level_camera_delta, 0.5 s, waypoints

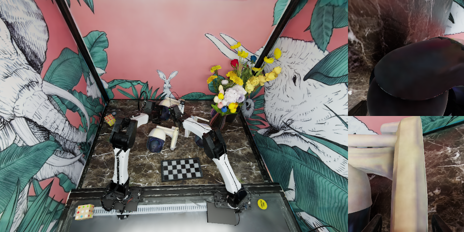R 74 837 681, 10 59 81, 96 16 -23, 54. L -54 847 671, 46 66 59, 12 -70 70, 92. Camera 920, 4 79 61, 100 -4 0

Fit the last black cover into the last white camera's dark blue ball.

R502496500502502499501 L498500502501499501502
